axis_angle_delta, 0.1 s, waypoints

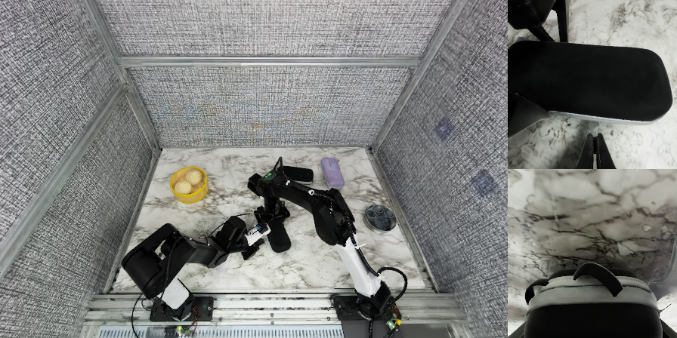R 298 -8 22, -18 -6 -98, 31 -95 0, 81. L 222 39 25, 32 -72 -61, -91 -41 0, 3. Camera -123 68 887, 64 0 -77, 0 -100 0

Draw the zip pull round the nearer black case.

right position: 0.3 -0.1 0.5; rotation: 0.01 -0.41 0.91 2.3; gripper: 7.1
left position: 0.9 -0.3 0.5; rotation: -0.80 -0.41 -0.43 1.6; gripper: 0.0
